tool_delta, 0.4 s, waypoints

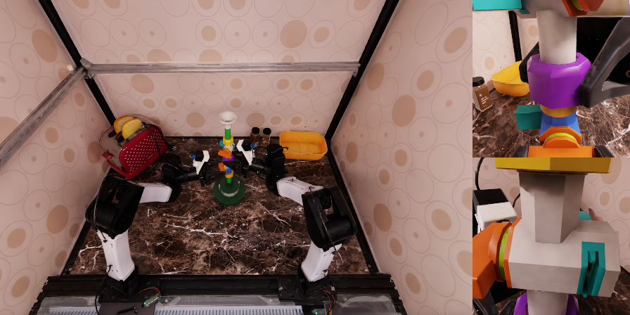R -23 643 533, -94 5 33, 33 -1 94, 40. L -59 691 523, 96 0 27, 27 0 -96, 46. Camera 878, 1 77 64, 100 -1 0

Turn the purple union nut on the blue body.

R488505495465497506490 L503501499535500499489
